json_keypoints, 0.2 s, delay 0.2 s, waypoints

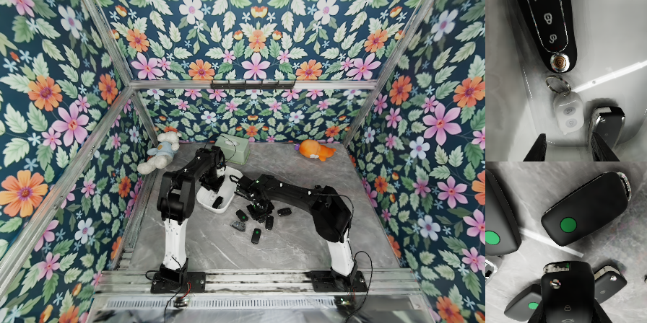R 242 -17 56, -4 -6 -100, 46 -89 3, 33. L 380 204 52, -6 2 -100, -45 -89 1, 41. Camera -122 67 896, 63 -1 -78, -1 -100 0
{"right": {"points": [246.7, -10.4, 175.6, 229.9, 6.3, 55.0, 254.0, -40.6, 56.7]}, "left": {"points": [387.9, 201.6, 172.1, 366.5, 177.0, 52.7, 394.1, 231.0, 52.1]}}

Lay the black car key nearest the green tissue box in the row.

{"right": {"points": [337.6, -98.1, 193.0, 332.5, -81.8, 72.9, 338.4, -117.1, 73.2]}, "left": {"points": [308.8, 116.5, 235.1, 293.4, 81.9, 115.1, 321.2, 152.6, 115.2]}}
